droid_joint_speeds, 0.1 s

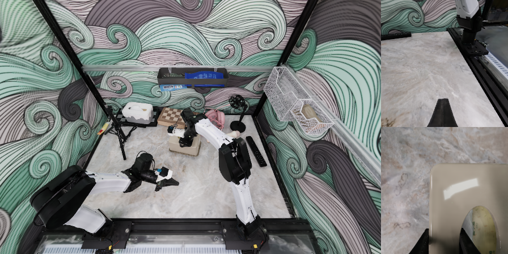R joints 29 127 111 -58 -17 -45, 408 -17 107, 10 39 -92, 97 -23 1, 34. L joints -34 92 27 30 61 32, 177 4 106, -17 -95 -28, -98 18 0, 0. Camera -58 -63 799, 65 0 -76, 0 -100 0

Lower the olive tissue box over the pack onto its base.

[0.00, 0.02, 0.08, -0.06, 0.00, -0.01, 1.00, 0.00, 0.00, 0.00, 0.00, 0.00, 0.00, 1.00]
